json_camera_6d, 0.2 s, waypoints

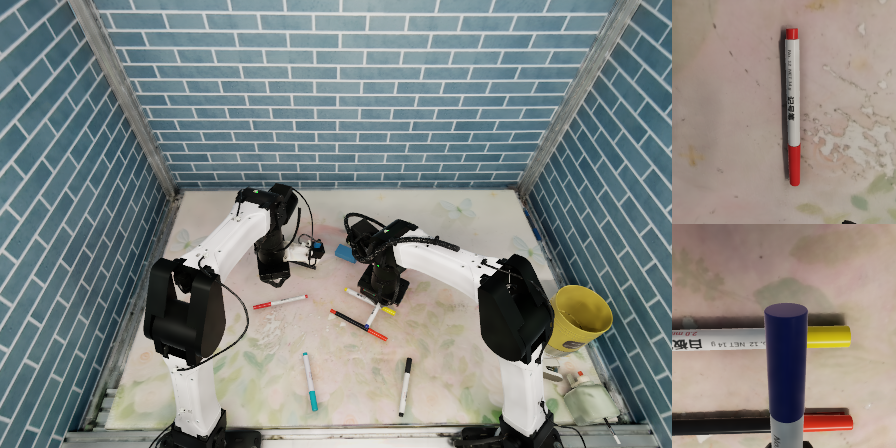R 105 188 886, -1 64 77, 86 39 -32, 10. L -141 122 872, -1 64 77, 22 75 -62, 39. Camera 880, 1 -63 -77
{"right": {"position": [0.105, 0.188, 0.886], "rotation": [0.505, -0.658, 0.558, 0.863, 0.390, -0.321], "gripper": 0.010}, "left": {"position": [-0.141, 0.122, 0.872], "rotation": [0.975, -0.160, 0.152, 0.220, 0.750, -0.623], "gripper": 0.039}}

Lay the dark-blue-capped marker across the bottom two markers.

{"right": {"position": [0.099, 0.189, 0.895], "rotation": [0.503, -0.666, 0.550, 0.864, 0.412, -0.290], "gripper": 0.003}, "left": {"position": [-0.136, 0.122, 0.897], "rotation": [0.975, -0.184, 0.124, 0.222, 0.790, -0.571], "gripper": 0.039}}
